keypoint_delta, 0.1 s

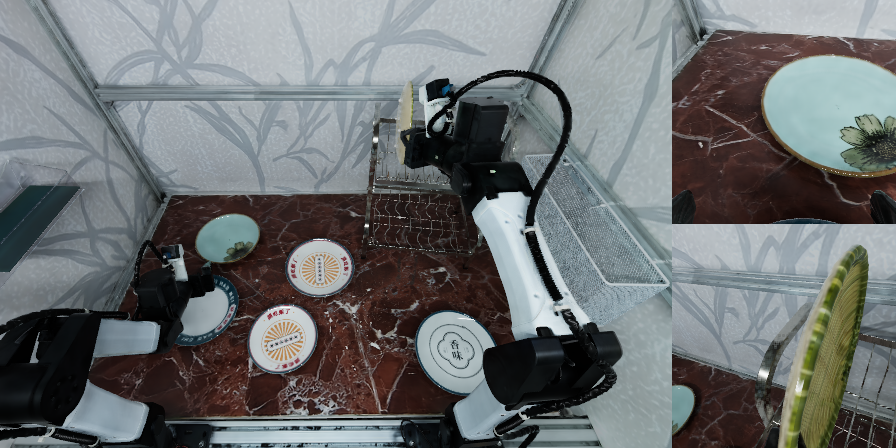R 147 368 542, -41 28 87, 91 11 40, 6. L -394 714 432, -14 41 90, 99 0 15, 94. Camera 799, 0 77 64, 100 0 0

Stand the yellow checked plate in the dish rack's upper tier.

R502502510505507500494507495 L500500500
